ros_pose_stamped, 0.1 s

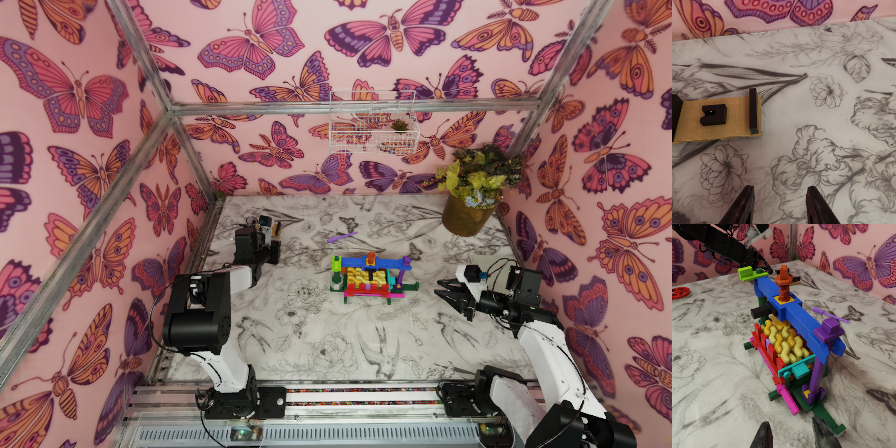R 228 -206 183, 48 83 -29, 87 -50 2, 23. L 451 279 87, 81 -19 -55, -22 -97 0, 36. Camera -120 61 885, 63 1 -78, -1 -100 -2
right_pose: {position: {x: 0.2284, y: -0.2061, z: 0.1825}, orientation: {x: -0.692, y: -0.405, z: -0.520, w: 0.294}}
right_gripper: {position: 0.0229}
left_pose: {position: {x: 0.4508, y: 0.2792, z: 0.0870}, orientation: {x: 0.875, y: -0.098, z: 0.470, w: 0.055}}
left_gripper: {position: 0.0361}

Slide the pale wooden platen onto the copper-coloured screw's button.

right_pose: {position: {x: 0.2274, y: -0.2052, z: 0.1831}, orientation: {x: -0.692, y: -0.403, z: -0.518, w: 0.300}}
left_pose: {position: {x: 0.4712, y: 0.2934, z: 0.0845}, orientation: {x: 0.864, y: -0.065, z: 0.498, w: 0.036}}
left_gripper: {position: 0.0360}
